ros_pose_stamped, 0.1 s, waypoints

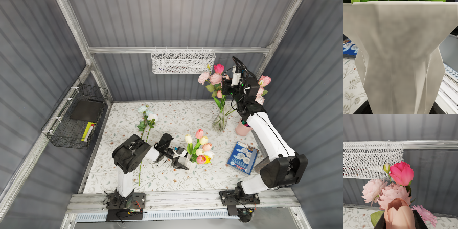R 491 -244 425, 99 13 -9, 13 -99 -5, 28. L 166 -38 93, -45 -88 -12, -89 46 0, 61. Camera -122 65 891, 63 -2 -78, -3 -100 0
right_pose: {position: {x: 0.4912, y: -0.2436, z: 0.4250}, orientation: {x: -0.737, y: -0.030, z: -0.672, w: 0.064}}
right_gripper: {position: 0.0277}
left_pose: {position: {x: 0.1662, y: -0.0380, z: 0.0928}, orientation: {x: 0.391, y: -0.639, z: 0.346, w: 0.565}}
left_gripper: {position: 0.0608}

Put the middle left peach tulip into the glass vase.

right_pose: {position: {x: 0.4822, y: -0.2495, z: 0.3803}, orientation: {x: -0.713, y: -0.029, z: -0.697, w: 0.077}}
right_gripper: {position: 0.0000}
left_pose: {position: {x: 0.1663, y: -0.0381, z: 0.0928}, orientation: {x: 0.389, y: -0.638, z: 0.343, w: 0.569}}
left_gripper: {position: 0.0444}
